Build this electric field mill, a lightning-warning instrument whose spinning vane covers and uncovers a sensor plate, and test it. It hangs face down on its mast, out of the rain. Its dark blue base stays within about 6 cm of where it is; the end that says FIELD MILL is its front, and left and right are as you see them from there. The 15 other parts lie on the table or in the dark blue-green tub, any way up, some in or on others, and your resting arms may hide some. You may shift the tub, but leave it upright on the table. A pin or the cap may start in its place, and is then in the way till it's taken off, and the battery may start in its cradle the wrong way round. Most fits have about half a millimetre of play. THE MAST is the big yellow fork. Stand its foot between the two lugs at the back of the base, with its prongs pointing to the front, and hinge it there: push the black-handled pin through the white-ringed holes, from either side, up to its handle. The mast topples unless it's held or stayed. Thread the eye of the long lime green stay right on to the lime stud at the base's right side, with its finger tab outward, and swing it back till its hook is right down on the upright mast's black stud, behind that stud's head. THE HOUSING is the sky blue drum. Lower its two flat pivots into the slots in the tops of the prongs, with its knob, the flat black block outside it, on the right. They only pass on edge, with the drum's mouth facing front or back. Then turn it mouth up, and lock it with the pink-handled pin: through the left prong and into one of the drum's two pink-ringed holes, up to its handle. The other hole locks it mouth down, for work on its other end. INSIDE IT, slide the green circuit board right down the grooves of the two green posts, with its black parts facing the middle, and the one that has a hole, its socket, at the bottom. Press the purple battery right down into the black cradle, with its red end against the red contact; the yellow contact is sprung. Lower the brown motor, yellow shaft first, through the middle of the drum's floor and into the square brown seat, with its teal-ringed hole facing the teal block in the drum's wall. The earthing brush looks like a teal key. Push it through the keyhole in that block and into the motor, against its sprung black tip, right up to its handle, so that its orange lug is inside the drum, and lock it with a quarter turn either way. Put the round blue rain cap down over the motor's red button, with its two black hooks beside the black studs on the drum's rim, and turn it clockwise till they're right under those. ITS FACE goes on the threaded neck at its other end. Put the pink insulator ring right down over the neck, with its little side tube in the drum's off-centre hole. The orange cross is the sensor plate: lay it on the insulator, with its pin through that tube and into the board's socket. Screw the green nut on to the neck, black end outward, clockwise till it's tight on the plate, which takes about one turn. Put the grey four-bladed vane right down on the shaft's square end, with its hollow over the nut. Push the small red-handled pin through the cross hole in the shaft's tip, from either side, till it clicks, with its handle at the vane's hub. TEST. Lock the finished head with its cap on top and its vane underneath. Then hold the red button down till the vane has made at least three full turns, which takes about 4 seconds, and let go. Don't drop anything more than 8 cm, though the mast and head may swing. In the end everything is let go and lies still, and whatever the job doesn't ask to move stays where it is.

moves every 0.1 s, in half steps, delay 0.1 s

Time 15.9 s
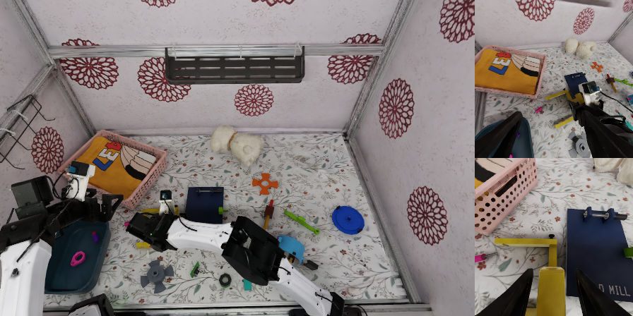C550 R447711361494570571600500509058 L411660352532558575595487470088

R501502501501500499460
R501500501501500499467
R503500500501500499487
R504500502501500499492
R503500500501500499492
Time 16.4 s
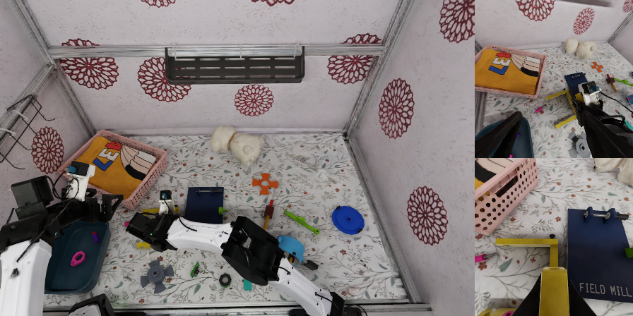C550 R447711361493570572600500509016 L411660352532558575595487470088

R504502499501500499492
R503500500
R504500502
R504500499
R504502499
R506502500
R506502500
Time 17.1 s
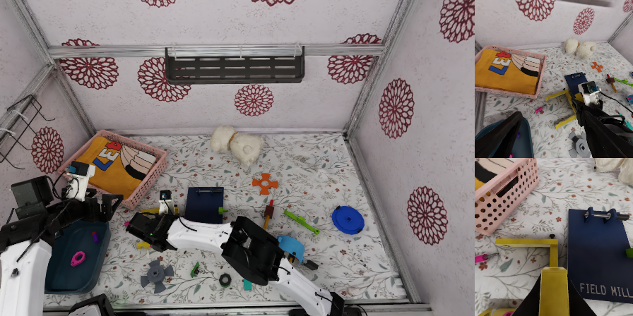C550 R447711361493569572600501509016 L411660352532558575595487470088

R503472497500502500490
R500442497500502503490
R499424496500502506490
R496422501503504514490
R490420510507506527490
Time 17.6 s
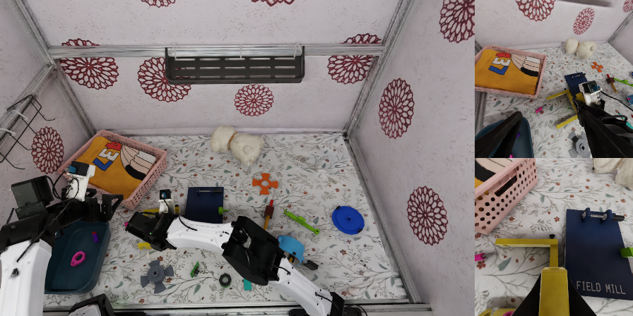C550 R448710360495570571600497509016 L411660352532558575595487470088

R487418515508508537490
R484412521509510544490
R481404529512512558490
R478400532514512570490
R481396532515512577490
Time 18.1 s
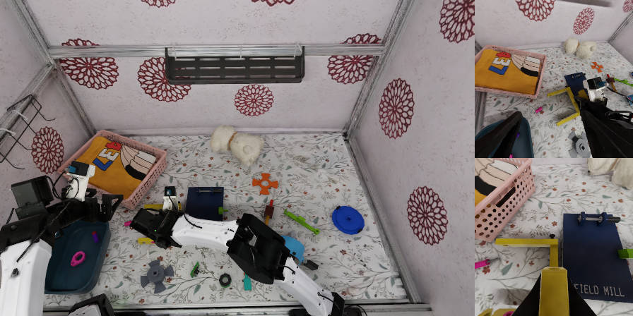C550 R450707363491568573599509505016 L411660352532558575595487470088

R477388533518512582490
R475380532519510587490 L513506499492500489460
R478374529521510591490 L524510499485500478460
R487372527522508590490 L537512498475502468469
R492368524522508590490 L547510497471502461490
